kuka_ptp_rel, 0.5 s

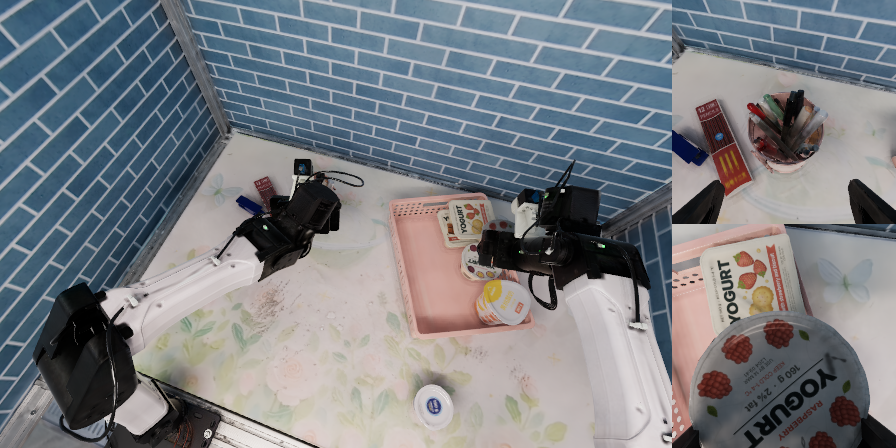R joints 7 118 113 -59 -1 -3, 497 -245 168, 42 7 -90, 16 -99 0, 86. L joints -25 105 79 -17 -31 -27, 484 173 166, 78 21 -59, 27 -96 1, 91. Camera 153 -2 752, 45 15 -88, 32 -95 0

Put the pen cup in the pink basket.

R: PTP_REL {A1 -0.19, A2 -0.90, A3 -6.67, A4 6.83, A5 -0.08, A6 -0.07}
R: GRIP(45.0)
L: PTP_REL {A1 1.98, A2 5.79, A3 -1.19, A4 9.27, A5 2.24, A6 2.32}
L: GRIP(92.1)
